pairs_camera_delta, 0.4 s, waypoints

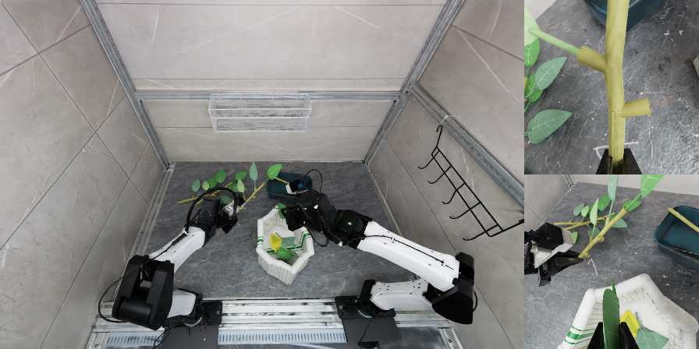R 80 126 736, -53 -6 85, 84 -20 51, 11. L -115 168 899, 42 -2 91, 66 70 -29, 9. Camera 902, 1 -65 -76

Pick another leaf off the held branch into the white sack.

R: position x=+18 y=+52 z=+29 rotation rx=+3.5 ry=+12.4 rz=-18.8 grip=-11 | L: position x=-2 y=+1 z=-1 rotation rx=+0.4 ry=+0.3 rz=+0.5 grip=-9
